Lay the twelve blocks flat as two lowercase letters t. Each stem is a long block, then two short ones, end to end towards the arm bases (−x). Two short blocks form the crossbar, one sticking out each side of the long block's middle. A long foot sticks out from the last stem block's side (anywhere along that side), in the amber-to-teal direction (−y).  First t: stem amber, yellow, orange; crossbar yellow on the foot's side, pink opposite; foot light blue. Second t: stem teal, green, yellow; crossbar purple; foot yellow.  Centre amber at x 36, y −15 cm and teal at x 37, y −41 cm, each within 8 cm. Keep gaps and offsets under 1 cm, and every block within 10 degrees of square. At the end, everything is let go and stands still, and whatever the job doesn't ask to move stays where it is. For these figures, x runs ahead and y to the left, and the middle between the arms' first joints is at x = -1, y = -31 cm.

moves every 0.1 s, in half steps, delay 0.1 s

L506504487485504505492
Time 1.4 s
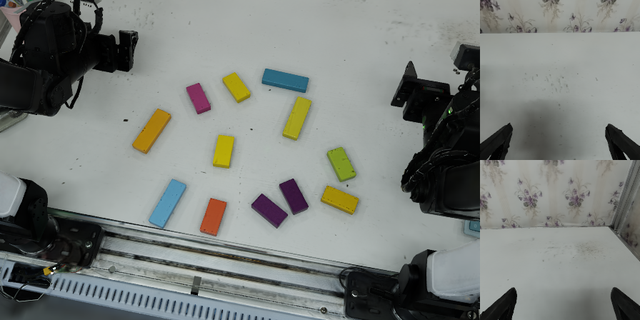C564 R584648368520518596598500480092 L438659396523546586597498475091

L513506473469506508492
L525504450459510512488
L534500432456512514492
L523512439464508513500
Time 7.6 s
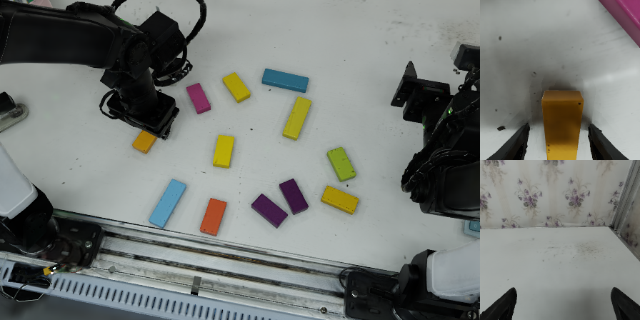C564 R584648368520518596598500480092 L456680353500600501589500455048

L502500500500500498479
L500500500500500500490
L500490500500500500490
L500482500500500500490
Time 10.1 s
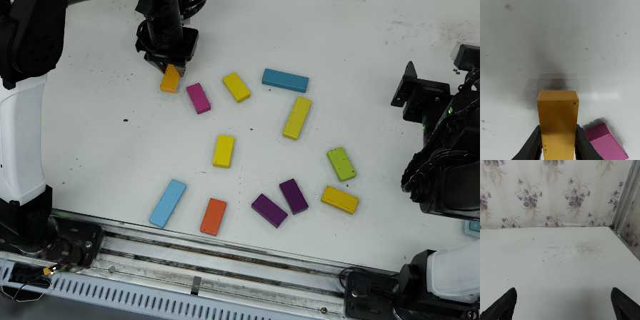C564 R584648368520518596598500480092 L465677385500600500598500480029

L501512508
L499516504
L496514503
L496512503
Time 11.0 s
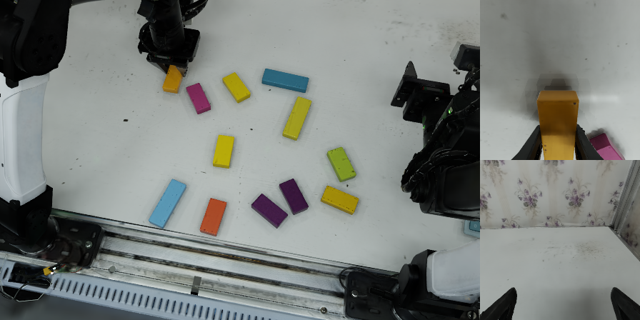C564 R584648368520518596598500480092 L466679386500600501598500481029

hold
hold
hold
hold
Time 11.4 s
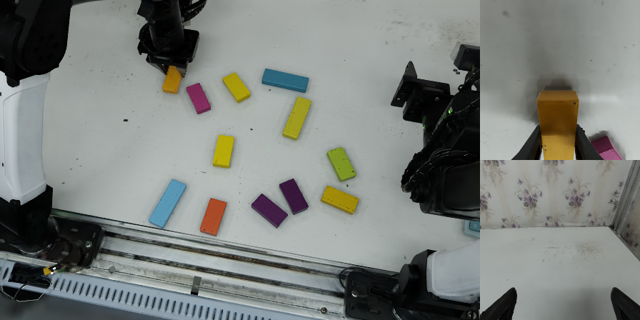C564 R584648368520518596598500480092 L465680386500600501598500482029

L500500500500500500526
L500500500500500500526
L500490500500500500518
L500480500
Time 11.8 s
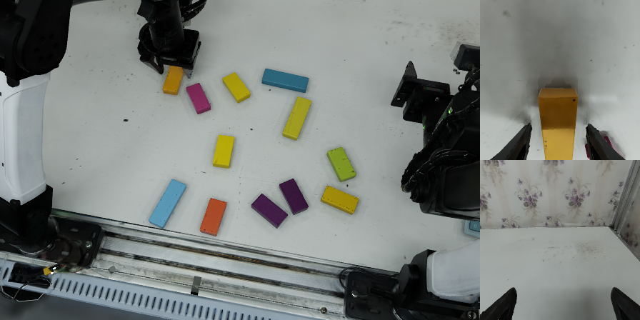C564 R584648368520518596598500480092 L465680386500600501598500482053

L500462500
L502442502
L512438490
L521440472
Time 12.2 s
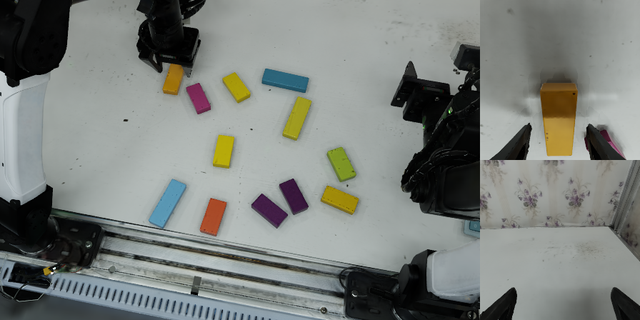C564 R584648368520518596598500480092 L465677386499600499598500482054

L534446443
L547450426504500499500
L548458420
L544466420
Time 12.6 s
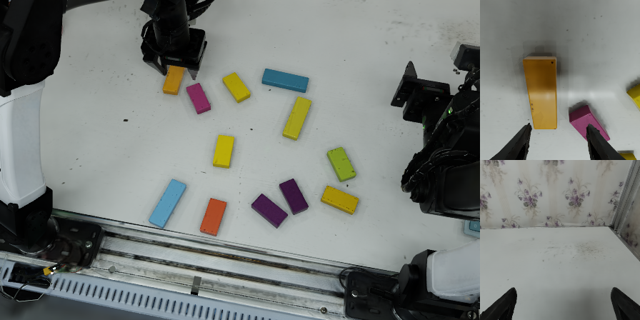C564 R584648368520518596598500480092 L471672377499600499598501481054

L540472421
L540472423504494497500
L543472425504494497500
L549474424505496495500
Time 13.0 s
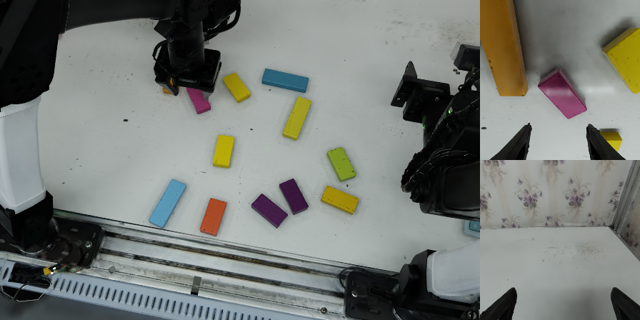C564 R584648368520518596598500480092 L477671366498600498598502482054

L547476424505496495500
L545480424505494495500
L545482428505494495500
L542482433505494495500
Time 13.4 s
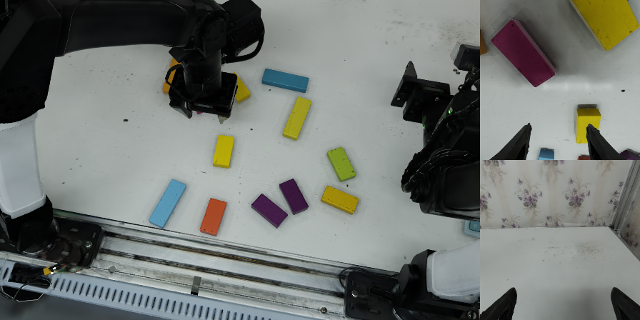C564 R584648368520518596598500480092 L485670352498600498598502482054

L531482451505494495500
L525486461505494495500
L522488465505496495500
L520492468505496495500
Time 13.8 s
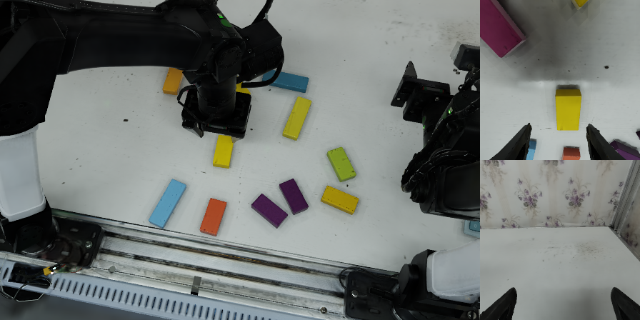C564 R584648368520518596598500480092 L489671345498600498599502483054

L519490470505498495500
L514488479505500495500
L509490492503500495500
L502494502503500495500
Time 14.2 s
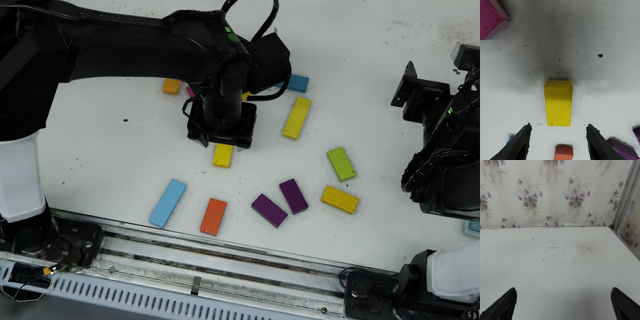C564 R584648368520518596598500480092 L491672341498600499599502485054

L501500504
L499504506
L498506509
L498504509
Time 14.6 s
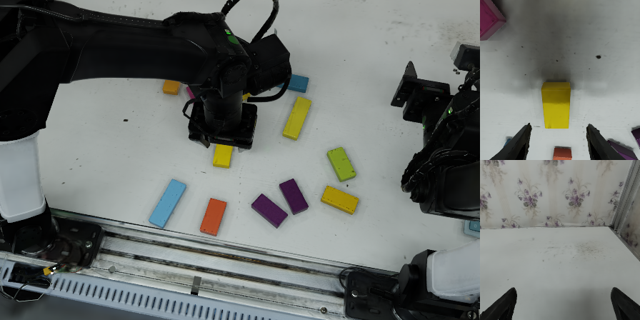C564 R584648368520518596598500480092 L492673342499600499599500485054

L497504505
hold
hold
hold
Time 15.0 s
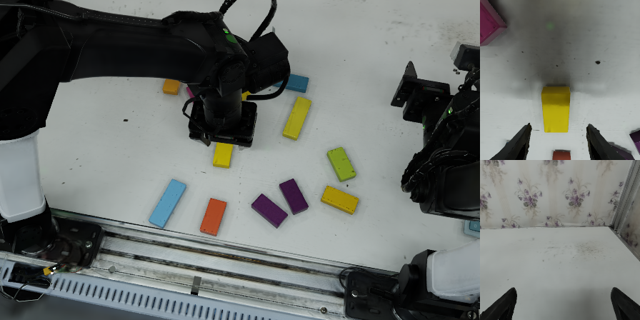C564 R584648368520518596598500480092 L492673342500600500599500486054

L496500499
hold
hold
hold
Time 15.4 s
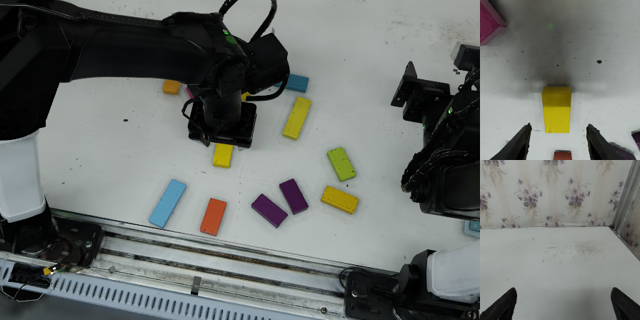C564 R584648368520518596598500480092 L492673342500600500599500485054

L498510500
L500518502
L500524502
L505524503
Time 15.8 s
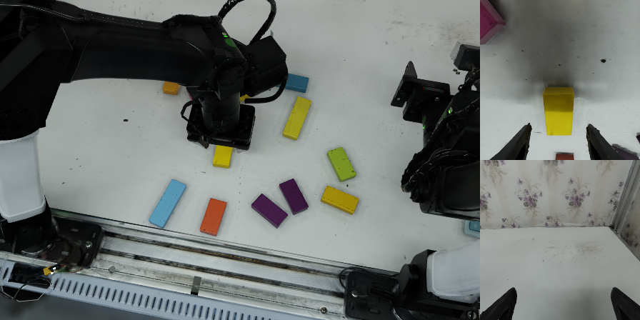C564 R584648368520518596598500480092 L491675342500600499599500484054

L503518504
L503518504
L502518502
L502524502
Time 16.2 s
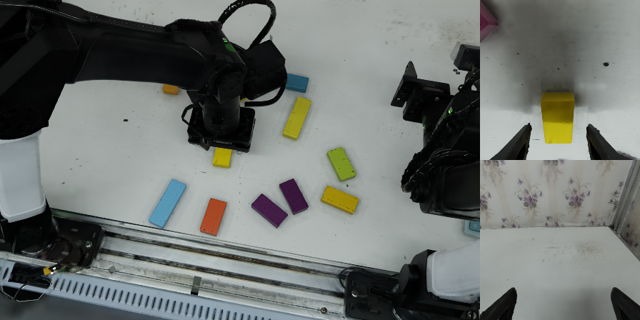C564 R584648368520518596598500480092 L491677342501600500599499484054

L500524502
L502518502
L502512502
L502508502
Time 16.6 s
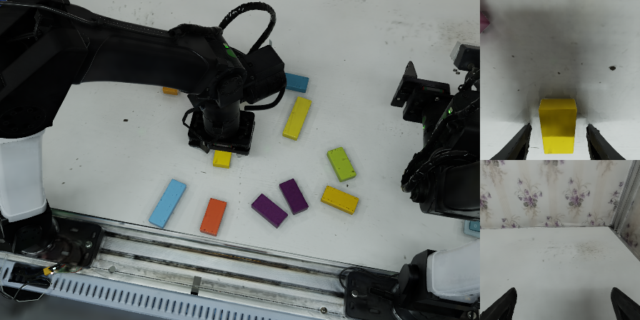C564 R584648368520518596598500480092 L491679342500600500599500484054

L500506502
L500506500
L500506500
L500506500
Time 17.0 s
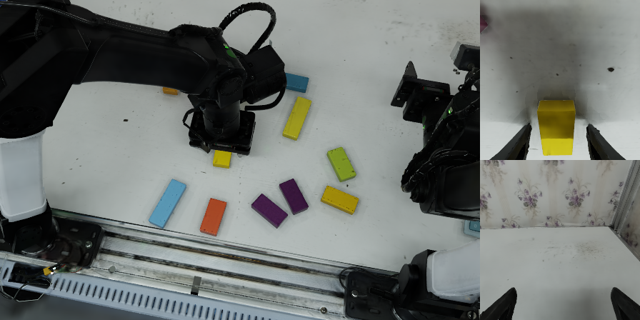C564 R584648368520518596598500480092 L491680342501600500599499484054

hold
hold
hold
hold
L500500500502500500465
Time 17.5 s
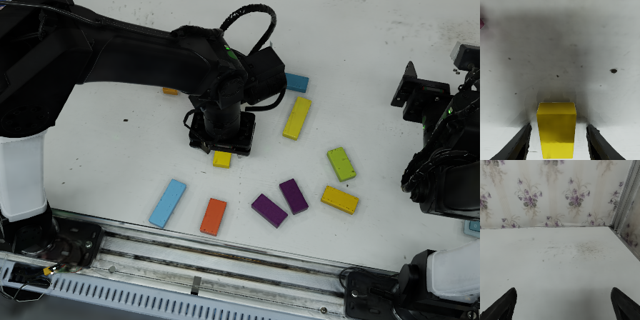C564 R584648368520518596598500480092 L491680342500600500599500484054

L500500500502500500465
L500500500500500500481
L500500500500500500490
L500490500500500500490
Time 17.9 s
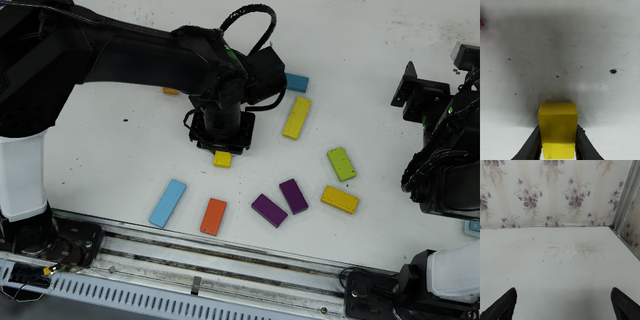C564 R584648368520518596598500480092 L491680342500600500599500484029

L500480500500500500490
L500458500
L500434500
L485424515
L471422530
L445438545
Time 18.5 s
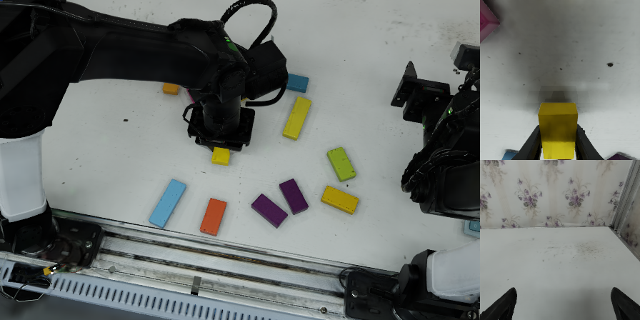C564 R584648368520518596598500480092 L489675343499600499599501485029

L433452553502504498490
L427466553502506498490
L443476531500508500490
L445480531502510500490
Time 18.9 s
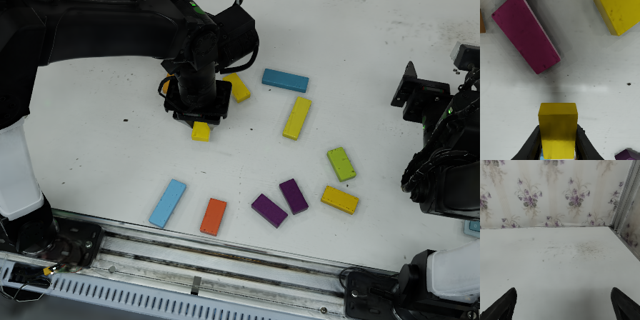C564 R584648368520518596598500480092 L479671352499600499599501488029

L444484535502510498490
L430486548504508497490
L443484543503506495490
L455492539505510495490
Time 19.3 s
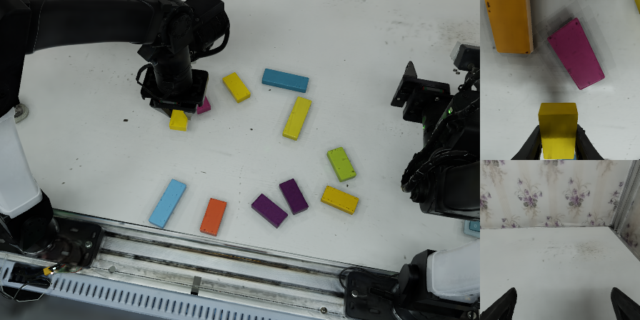C564 R584648368520518596598500480092 L470672357498600498599502487029

L464498535505512495490
L466502533505510495490
L479508528505508495490
L496516521505508495490
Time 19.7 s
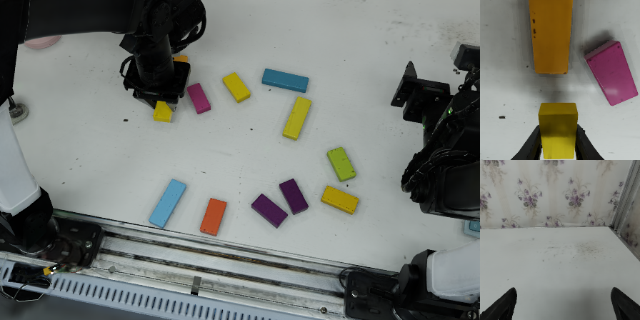C564 R584648368520518596598500480092 L462674363499600498599501485029

L505520515506506497490
L506518511504504497490
L502518512
L500514512
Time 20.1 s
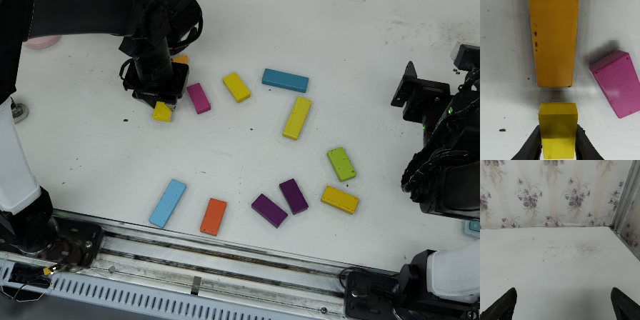C564 R584648368520518596598500480092 L463676364500600499599500483030

L500514512
L498512511
L496510511
L496510511
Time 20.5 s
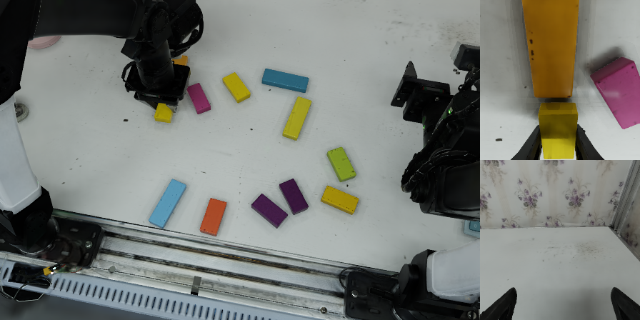C564 R584648368520518596598500480092 L463679365500600500599500483030

L496508509
L497504507
L499502504
L499500504
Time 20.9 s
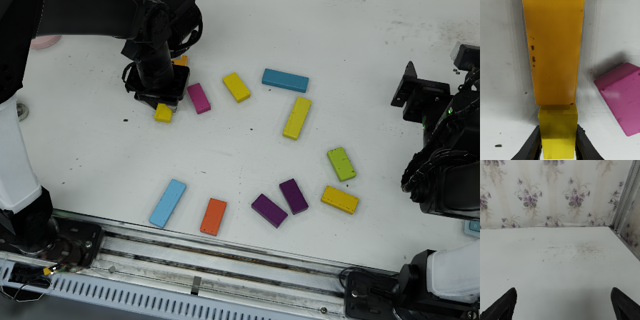C564 R584648368520518596598500480092 L462680365500600500599500483030

L497500505
L496500503
hold
hold
hold
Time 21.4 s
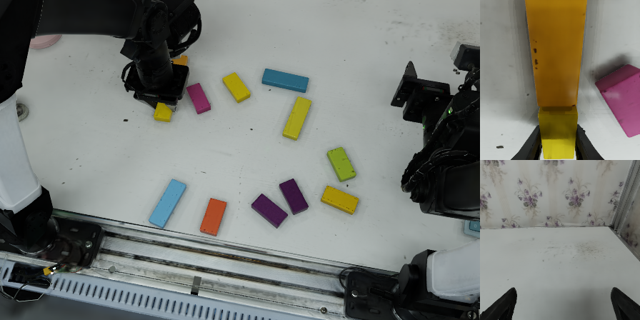C564 R584648368520518596598500480092 L462680366500600500598500483030

hold
L500500500500500500526
L500500500500500500526
L500492500500500500517
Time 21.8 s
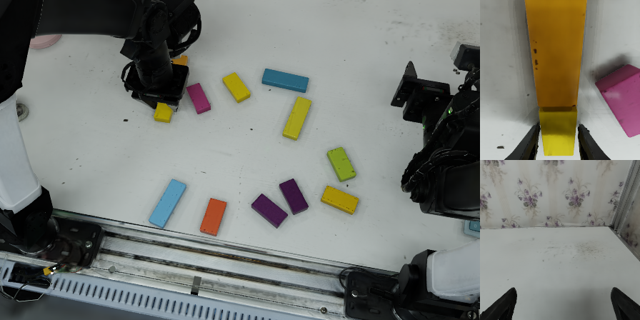C564 R584648368520518596598500480092 L462680366500600500598500482045

L502482500
L500462500500486500500
L500440502500472500500
L520432508502460498500
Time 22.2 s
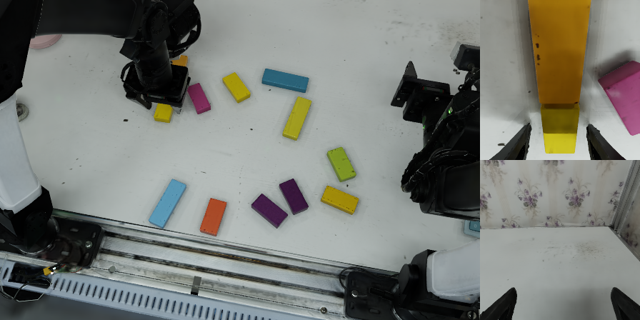C564 R584648368520518596598500480092 L461679365499600498599501485054

L537432513506454497500
L561442513506452497500
L571456507502456498500
L572470505500462500500
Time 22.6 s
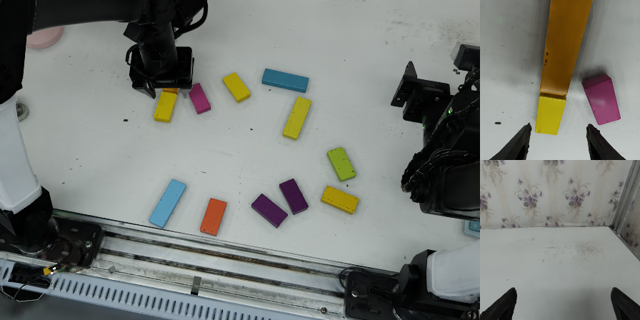C564 R584648368520518596598500480092 L469670369501600502600499506054

L557490501496460503500
L544498498494462503500
L536500497496464503500
L530496496498472500500
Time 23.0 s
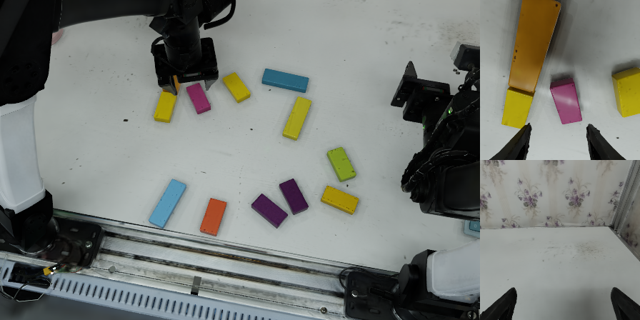C564 R584648368520518596598500480092 L476670370500600501598500520054

L518498499498476500500
L511500502500478500500
L505504505500478500500
L505506507500478500500
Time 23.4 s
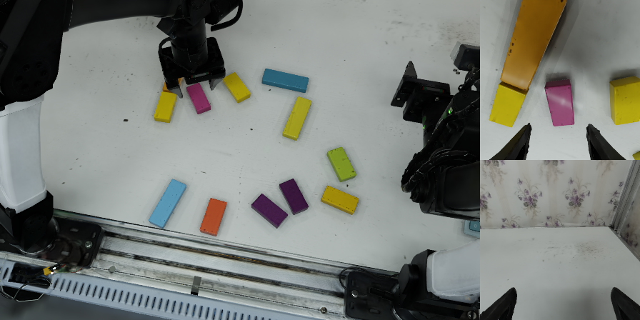C564 R584648368520518596598500480092 L478672370500600500595500531054

L504508509500478500500
L504508509500482500500
L504502509502486498500
L505498507502490498500
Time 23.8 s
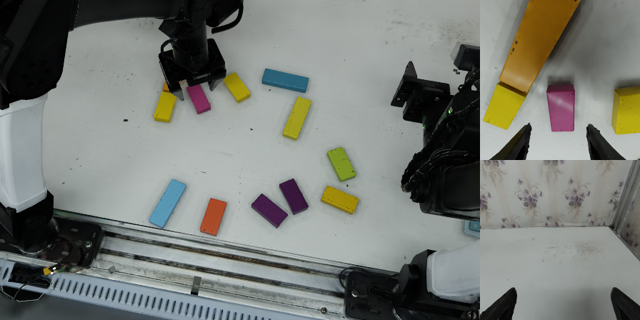C564 R584648368520518596598500480092 L478673370499600499593501538054

L505496505502494498500
L505496503
L504496501
L504496501
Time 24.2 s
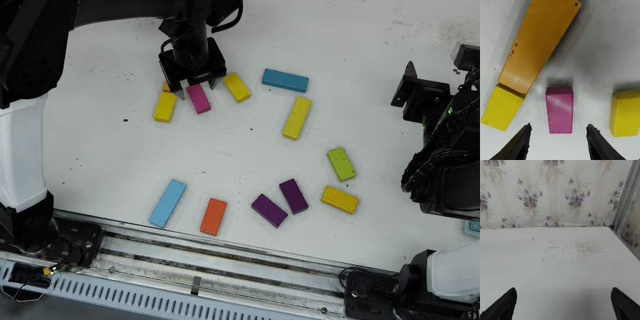C564 R584648368520518596598500480092 L478674371499600500592501540054

L504496501
L504496501
L504496501
L502496502
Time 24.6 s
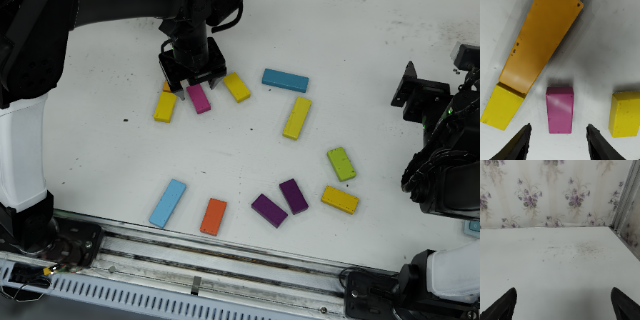C564 R584648368520518596598500480092 L478673371499600500591501541054

L502496502
hold
hold
hold
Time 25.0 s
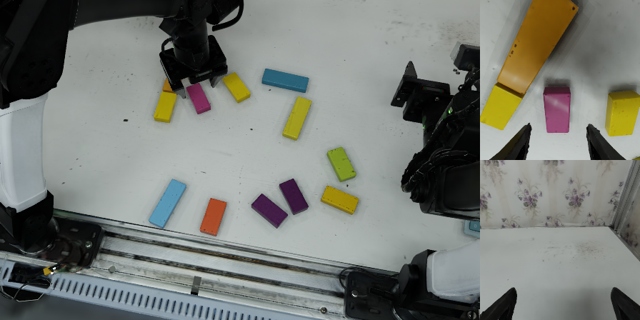C564 R584648368520518596598500480092 L479673371500600501591500541054

hold
L499512496
L500522498
L500528498
L497534496
L497528494
L497528494
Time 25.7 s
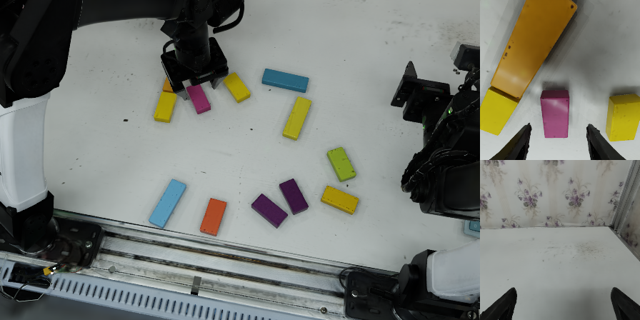C564 R584648368520518596598500480092 L479675371500600500591500541054

L497528496
L497530496
L495532495
L497526494
